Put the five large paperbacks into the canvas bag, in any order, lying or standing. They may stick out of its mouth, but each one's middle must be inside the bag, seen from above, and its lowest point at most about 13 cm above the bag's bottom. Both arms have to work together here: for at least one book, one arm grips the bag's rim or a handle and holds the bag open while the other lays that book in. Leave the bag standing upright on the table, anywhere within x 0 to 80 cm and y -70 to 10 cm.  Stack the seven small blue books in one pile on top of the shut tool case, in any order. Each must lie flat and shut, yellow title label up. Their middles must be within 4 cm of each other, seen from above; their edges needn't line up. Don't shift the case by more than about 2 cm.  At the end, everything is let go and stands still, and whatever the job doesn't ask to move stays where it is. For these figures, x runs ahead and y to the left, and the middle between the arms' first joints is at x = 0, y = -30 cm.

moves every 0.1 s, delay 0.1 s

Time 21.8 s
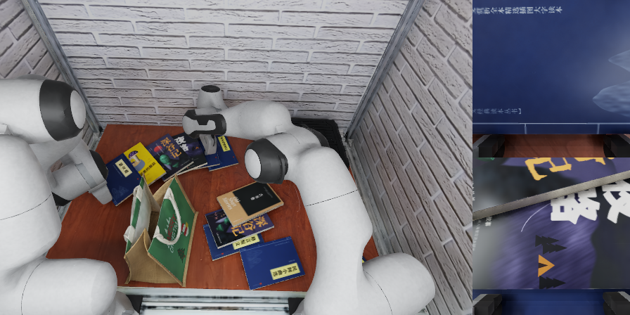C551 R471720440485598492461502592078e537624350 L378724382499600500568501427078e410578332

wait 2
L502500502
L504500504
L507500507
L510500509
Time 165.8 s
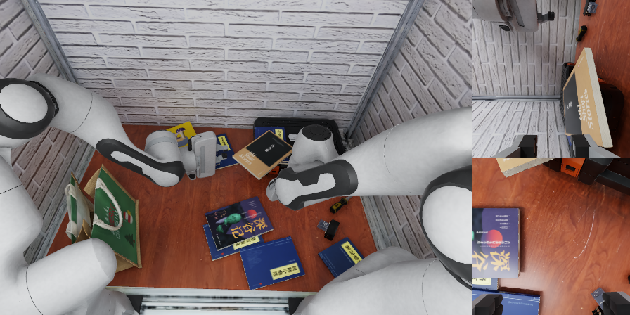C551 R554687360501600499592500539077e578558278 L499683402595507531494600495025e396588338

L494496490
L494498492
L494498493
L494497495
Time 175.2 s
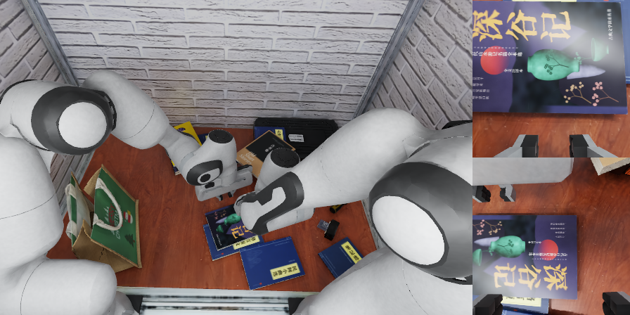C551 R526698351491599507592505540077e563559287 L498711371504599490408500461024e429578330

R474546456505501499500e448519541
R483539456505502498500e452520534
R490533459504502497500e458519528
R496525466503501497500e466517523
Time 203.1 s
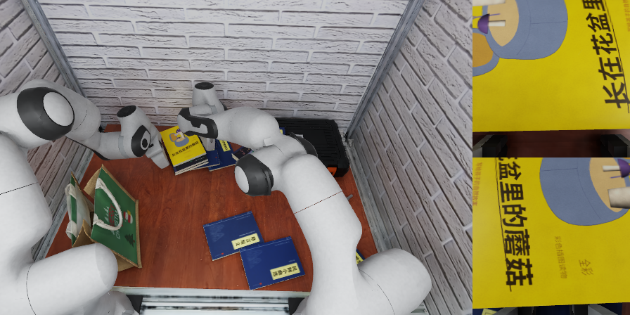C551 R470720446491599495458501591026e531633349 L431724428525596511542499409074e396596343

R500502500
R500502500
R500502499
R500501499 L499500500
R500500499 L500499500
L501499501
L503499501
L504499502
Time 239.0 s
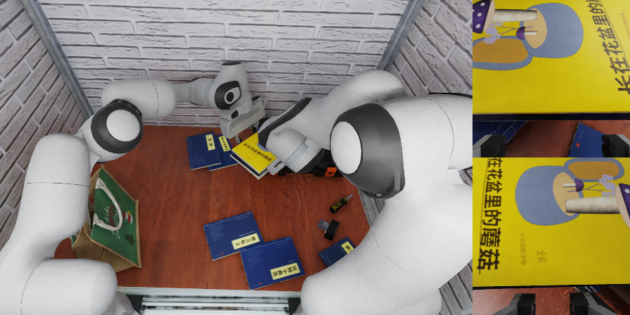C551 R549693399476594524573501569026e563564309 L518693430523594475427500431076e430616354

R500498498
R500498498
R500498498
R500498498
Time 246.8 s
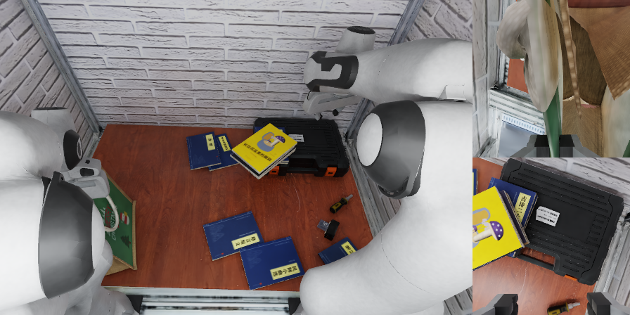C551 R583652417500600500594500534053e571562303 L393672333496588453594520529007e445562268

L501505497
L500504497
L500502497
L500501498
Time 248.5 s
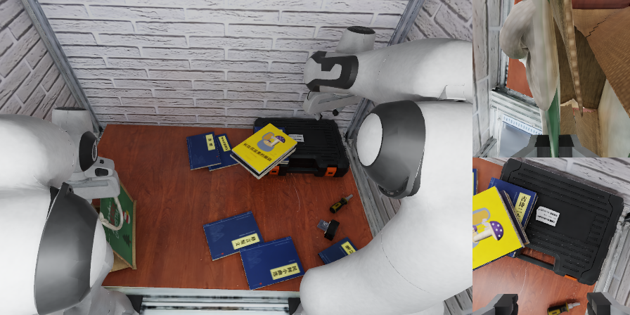C551 R583652417500600500594500534053e571562303 L398673335489588453592526528006e445562267

L493504502504495485495
L487503500505494483495
L485503499505494483495
L489503500505495486495
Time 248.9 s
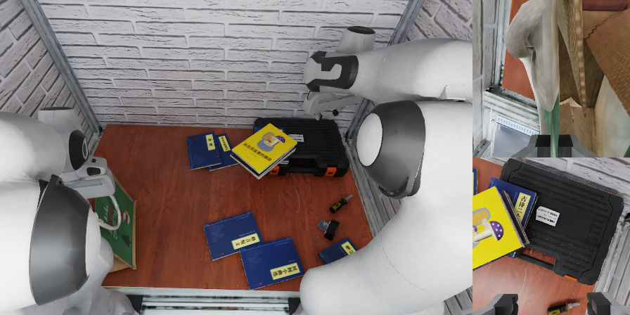C551 R583652417500600500594500534053e571562303 L395673334497589455593519531005e444562268

L490502500505496487495
L492500500504496489495
L492499500504496489495
L492498500504497490495
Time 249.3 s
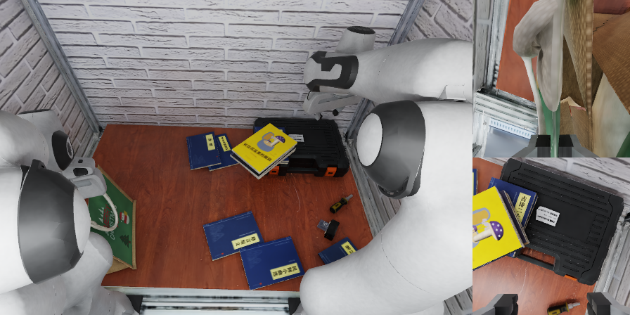C551 R583652417500600500594500534053e571562303 L392674333506590457593511536005e441560270

L493498501504498491496
L492498501504498491496
L491498501504498490496
L491498501504498490496
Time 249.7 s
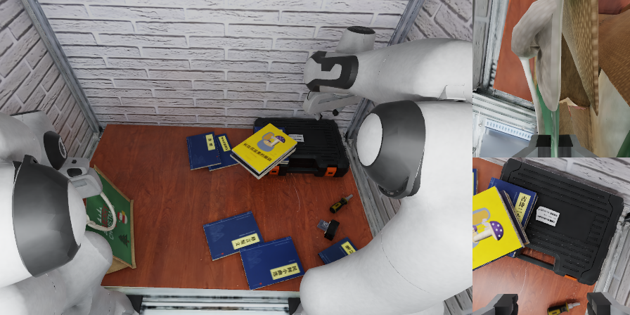C551 R583652417500600500594500534053e571562303 L390674333510591459592507538005e440560270

L492498502504498491496
L495498503503499492496
L497498504503499493496
L498497504503500494496
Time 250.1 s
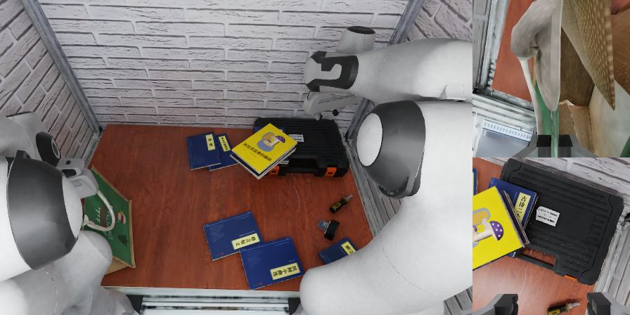C551 R583652417500600500594500534053e571562303 L389674332513591460592504539004e439560271

L498497504503500494496
L497497504502500495496
L498497504501500496497
L499497503
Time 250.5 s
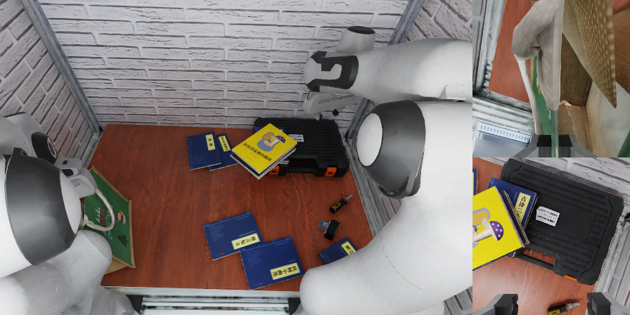C551 R583652417500600500594500534053e571562303 L388674332517591462592499539004e438560271

L501497503
L502498502
L502499501
hold
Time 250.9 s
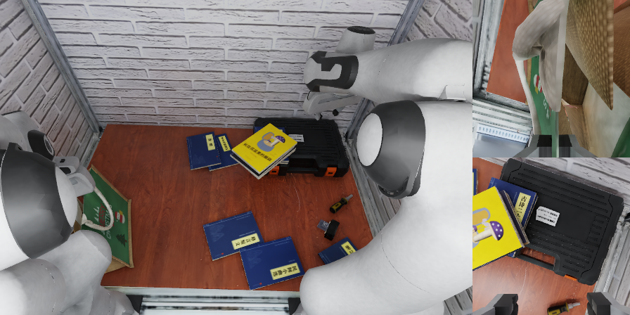C551 R583652417500600500594500534053e571562303 L388674333519591462592497539003e437559272

hold
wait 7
L501498500501500499497
L501496500502500497497
L501495500502500494497
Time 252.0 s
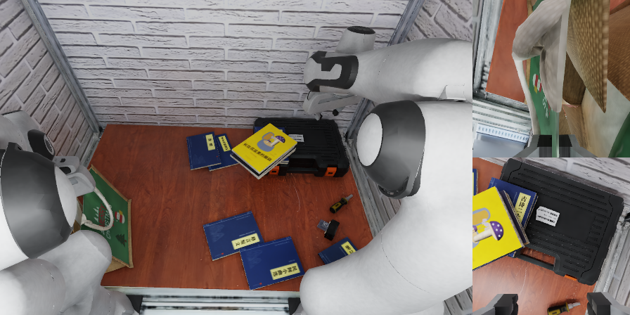C551 R582652417500600500594500534053e571562303 L388674333519591462592497539003e437559272

L501494501503500491497
L501494501504501489497
L501495501504501488497
L502496501504501488497
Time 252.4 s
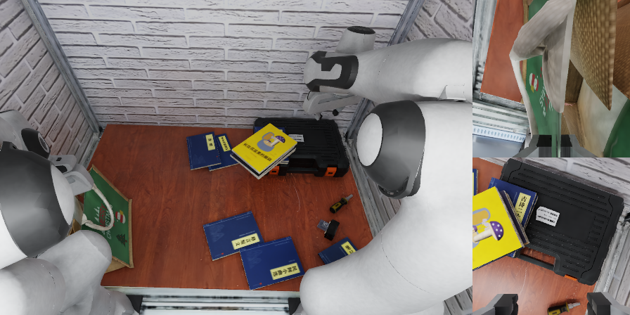C551 R582652417500600500594500534053e571562304 L388672333524590464592491539004e436559272

L502497502504500488497
L502497502504500488497
L501498502503500488497
L501498502503500489497
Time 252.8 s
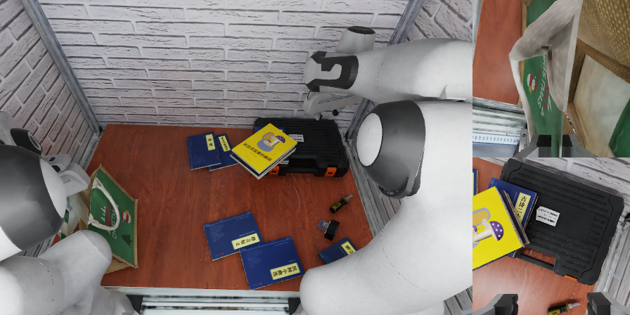C551 R582652417500600500594500534053e571562304 L389672333533589467590481538004e434559273

L501498502503500489497
L501499502502500491496
L501499502501500494496
L501499502501500496496
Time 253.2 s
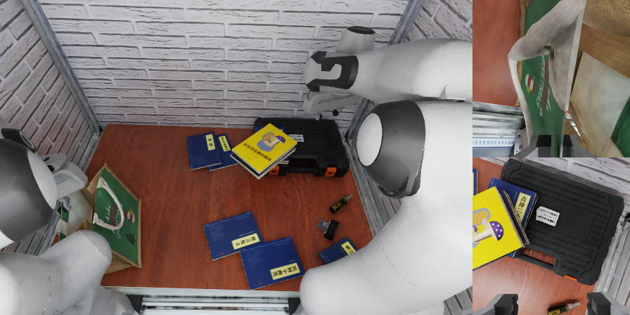C551 R582652417500600500594500534053e571562304 L389671334539587469589474538004e432558274

L502499501501500496496
L501499501501500496496
hold
hold
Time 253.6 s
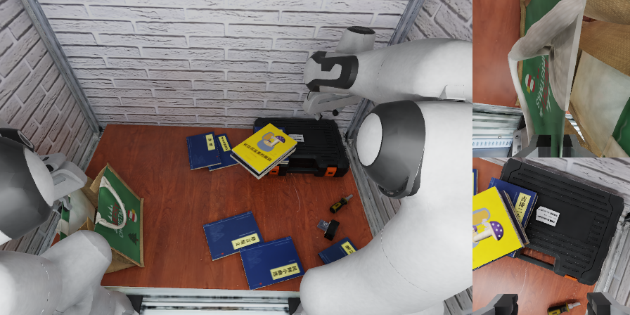C551 R582652417500600500594500534053e571562304 L389671334541586469588471537004e431558274

hold
hold
hold
hold
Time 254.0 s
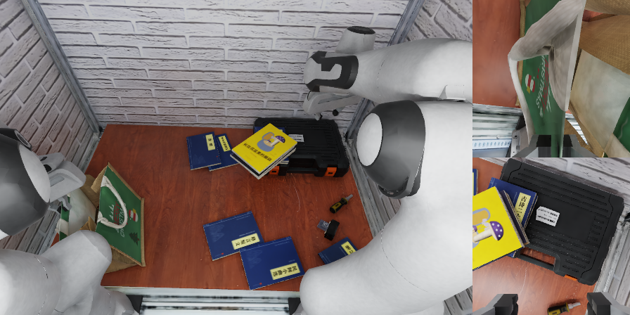C551 R582652417500600500594500534053e571562304 L389671334543585470588470538004e430558274

hold
hold
L501500500501500499496
L501500501501500498496
L501500502502500495496
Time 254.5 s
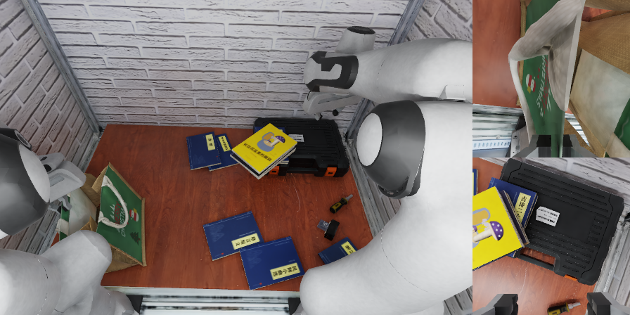C551 R582652417500600500594500534053e571562304 L389671334543585470587469537004e430558275

L501500503502500493496
L500499503502500492496
L499499504502500492496
L499499504502500492496
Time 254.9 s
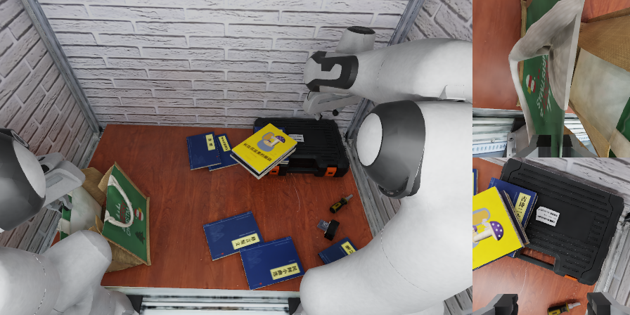C551 R582652417500600500594500534053e571562304 L390671334548583471586463536004e428557275

L499499504502500493497
L498498503501499496497
L497497502
L498497501
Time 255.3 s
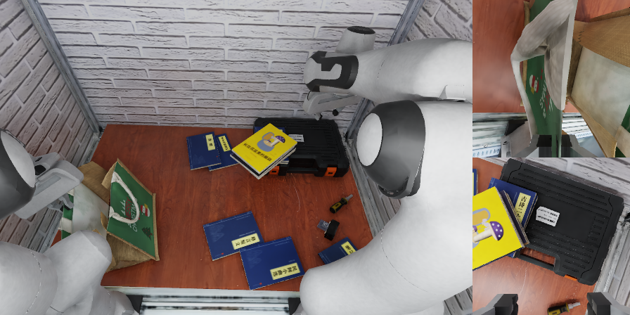C551 R582652417500600500594500534053e571562304 L390671335553580473583457536004e425557277

L498497501
L498497500
L498497500
L498497500
L498498500
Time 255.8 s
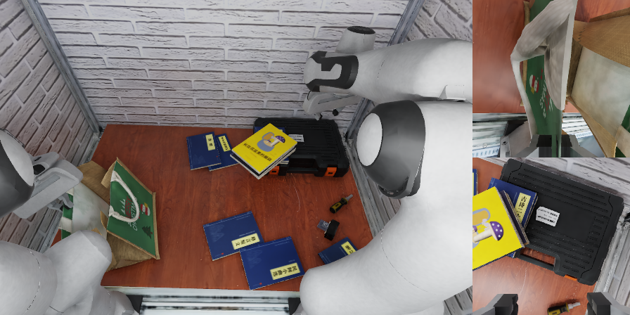C551 R582652417500600500594500534053e571562304 L390671336554580473583457536004e425557277

L499498499
L499499499
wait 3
L500500497499501502497
L500500496499501504497
L501500493498501507497
L502500491497501510497
L502500489496501512497
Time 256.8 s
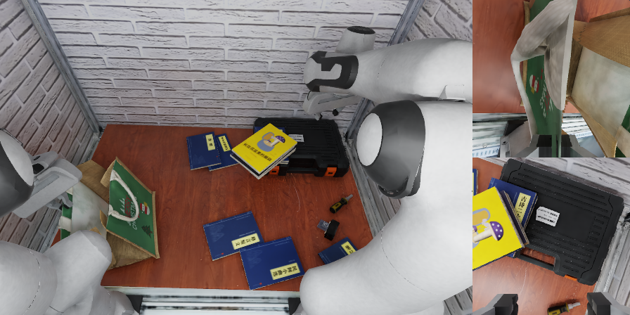C551 R582652417500600500594500534053e571562304 L390671336554580473582457536004e425557277

L503501488496501513497
L502501488498501512523
L501502490499501510523
L500502491499501509520
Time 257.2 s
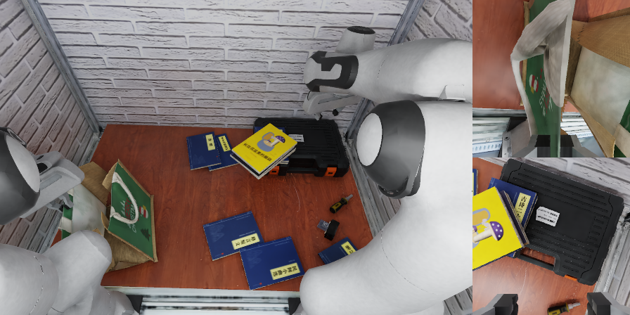C551 R582652417500600500594500534053e571562304 L390670335551581471584461537016e427557276

L500504492499501508500
L500505492499501508500
L500504493499501507500
L501502495499501505500
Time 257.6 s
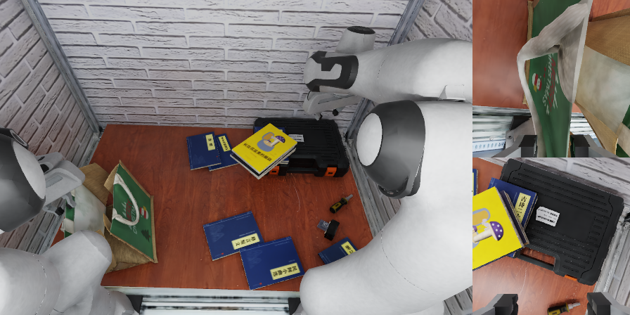C551 R582652417500600500594500534053e571562304 L390671334547583471586465537026e429558275

L500500497
hold
hold
hold
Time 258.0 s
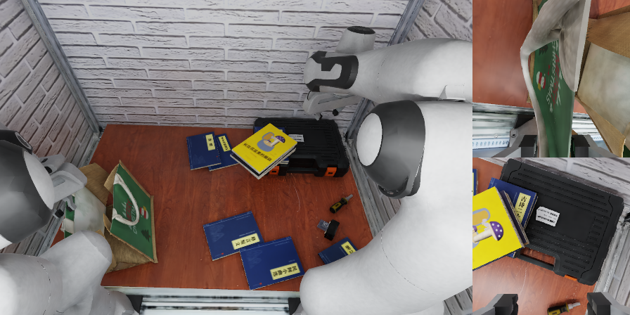C551 R583652417500600500594500534053e571562304 L391671332543585470588469537026e432558273

hold
hold
hold
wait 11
L499500502
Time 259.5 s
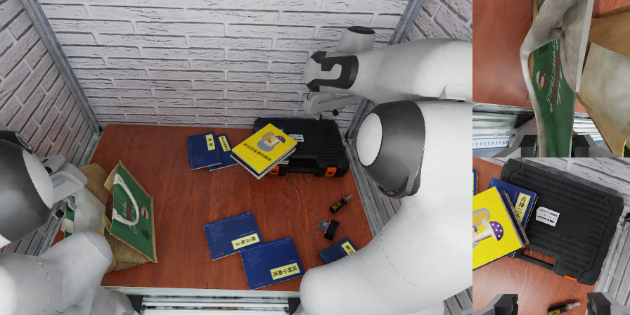C551 R583652417500600500594500534053e571562304 L391671332544585469587468537026e432558273

L499499502
hold
hold
hold
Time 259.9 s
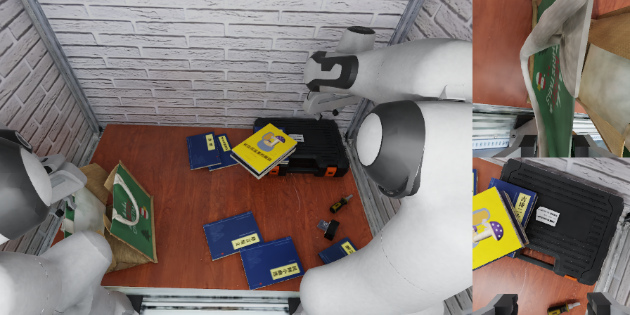C551 R583652417500600500594500534053e571562304 L390671333544585470587468537026e431558273

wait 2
L498493500
L495487502
L490470505
L487456508
L488436507
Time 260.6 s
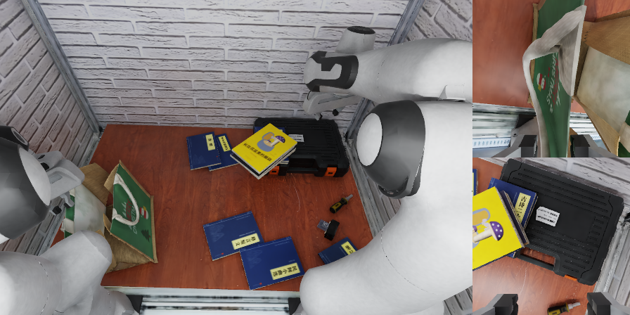C551 R583652417500600500594500534053e571562304 L389668334544585470587468537026e431558273

L492422504
L520431515505497496505
L547444526509495493505
L574467539512493488509
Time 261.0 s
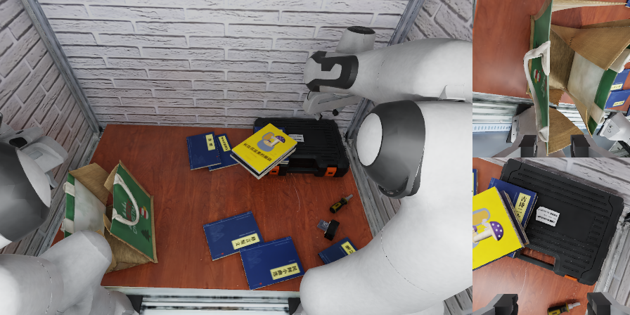C551 R582652417500600500594500534053e571562304 L385651338546583469586466538026e432558272

L590483546514493485507
L596492548514494483510
L596497548514493483507
L593502547515492483510
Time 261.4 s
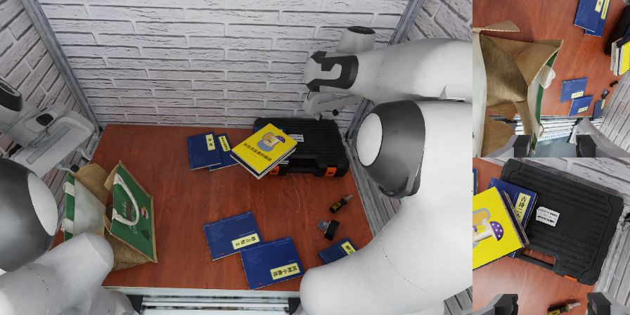C551 R582652417500600500594500534053e571562304 L409643355562577484576447538036e434559268

L592504547515491483507
L591510544515490482511
L591516543515490481508
L590525539515491480511
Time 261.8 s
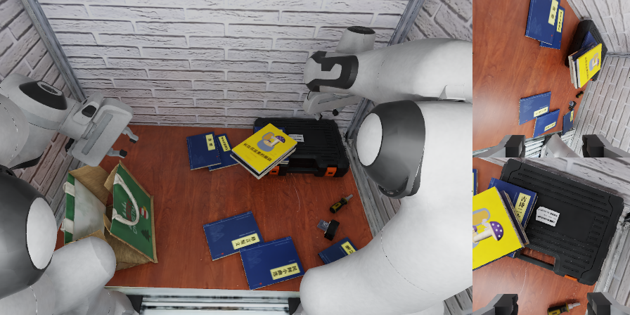C551 R582652417500600500594500534053e571562304 L437643370576566502561429534047e434559267

L589532536516492480508
L587541531516492479512
L585547528516491479508
L582554523516491479511
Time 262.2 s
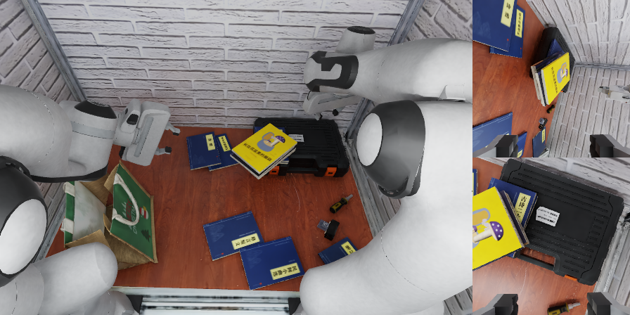C551 R582652417500600500594500534053e571562304 L464650382587546519541413526059e430558276

L580559521516491480507
L580561522516491480511
L580562525515491480508
L574564525514491482510
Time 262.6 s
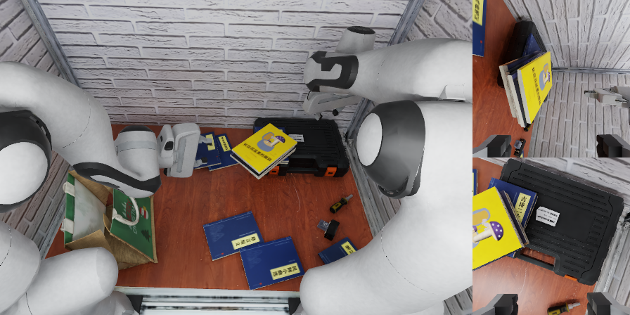C551 R582652417500600500594500534053e571562304 L488665386592523532519403513070e423561300

L567566525512491483506
L549561521509492487505
L532557519507493491500
L516543516505494495500
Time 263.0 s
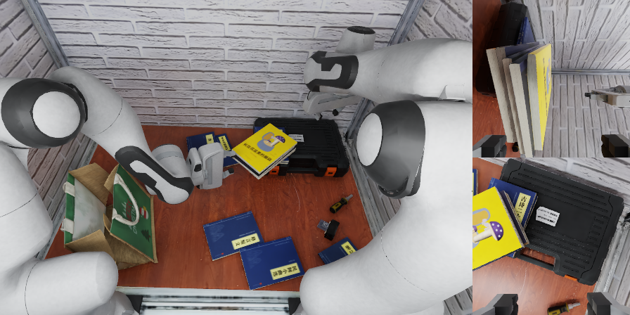C551 R582652417500600500594500534053e571562304 L506684389593505537504400505075e417577330

L508527513505495497500
L505509509504496499500
L504497506505498500500
L504491504505499500500
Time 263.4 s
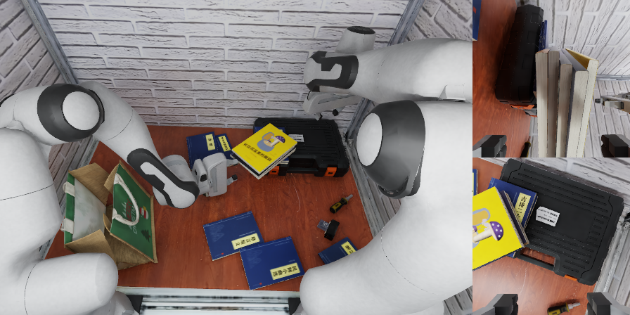C551 R582652417500600500594500534053e571562304 L508696392591502541500400504075e415590342

L504489503505499500500
L504490502504499500500
L504490502504499501500
L503492501503499501500
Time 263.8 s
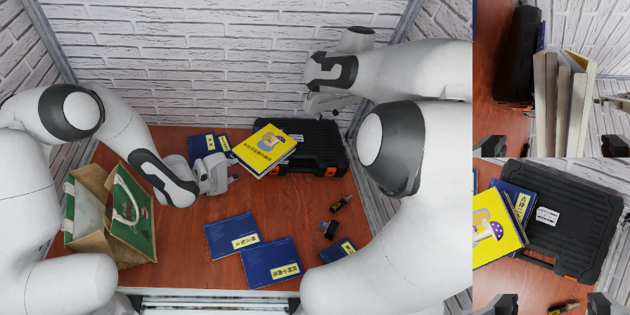C551 R582652417500600500594500534053e571562304 L509696393591501541499400503075e415590343

L501493501
L499494501
L498495500
L497497499
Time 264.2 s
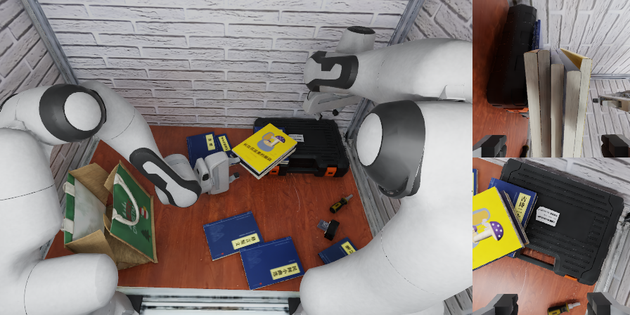C551 R582652417500600500594500534053e571562304 L510694393591500542500400500075e416590342

L498499498
L498501496
L498501496
L499501497
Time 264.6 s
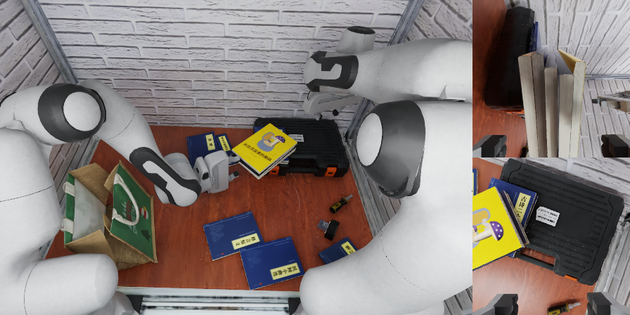C551 R582652417500600500594500534053e571562304 L510693394591500542500400500075e416589341

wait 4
L503500503
L507500506
L511500509
L515500511
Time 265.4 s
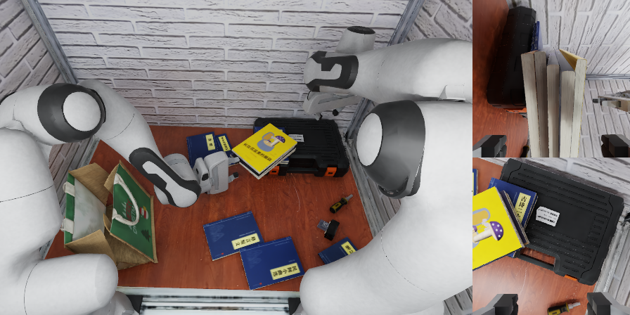C551 R582652417500600500594500534053e571562304 L510694393591501542500400500075e416588341

L518500513
L519502514
L520505515
L519506515
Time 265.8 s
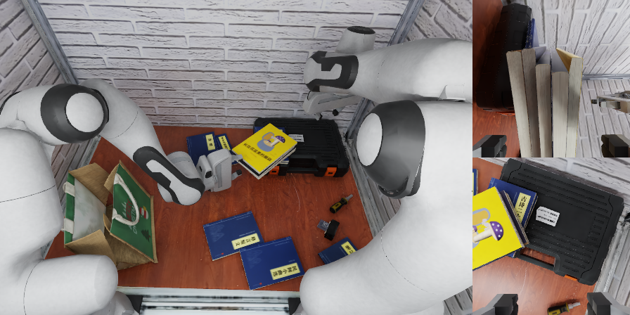C551 R582652417500600500594500534053e571562304 L512692394591499542500400499075e418588341

L516508513
L514510512
L513511512
L514512512
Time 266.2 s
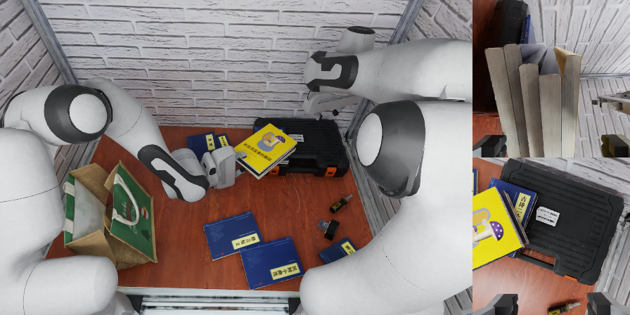C551 R582652417500600500594500534053e571562304 L516691397591500542500400499075e420588341

L513512512
L516512514
L518512515
L518512515499499500460
L517512514499499499460
L515510513499499498460
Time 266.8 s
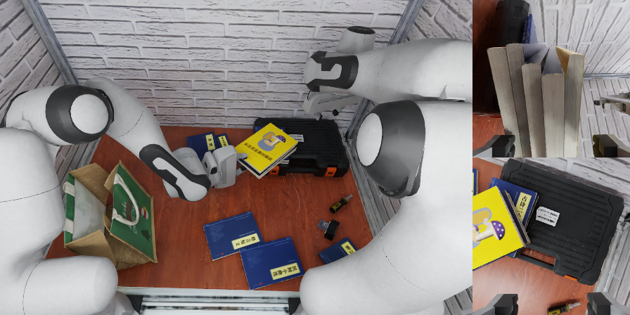C551 R582652417500600500594500534053e571562304 L517691397591502542502400500053e421589341

L513508513500499498460
L511507513500499498460
L511506513500499498460
L511506513
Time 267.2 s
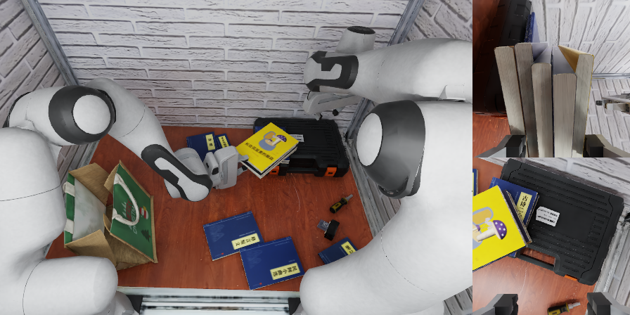C551 R582652417500600500594500534053e571562304 L517692397591502541502400500044e421589342

L510506512
L509506511
L508506510
L507505509
